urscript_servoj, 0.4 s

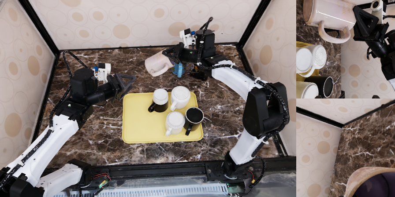R joints 17 102 78 -1 -37 49, 462 -63 246, 52 79 -33, 18 -48 -86, 8. L joints -22 63 47 -3 35 -68, 292 86 272, 51 -82 -27, -2 -32 95, 49. Camera -111 33 837, 51 -1 -86, -5 -100 -2
servoj([0.2898, 1.7728, 1.3636, -0.0175, -0.6492, 0.8635]) # right
rq_move(234) # right
servoj([-0.3759, 1.1071, 0.8180, -0.0559, 0.6120, -1.1821]) # left
rq_move(121) # left

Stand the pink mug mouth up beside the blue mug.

servoj([0.4172, 1.9868, 1.8719, -0.6292, -0.2868, 0.3236]) # right
rq_move(255) # right
servoj([-0.4782, 1.2372, 0.9564, -0.4944, 0.4610, -0.4863]) # left
rq_move(119) # left
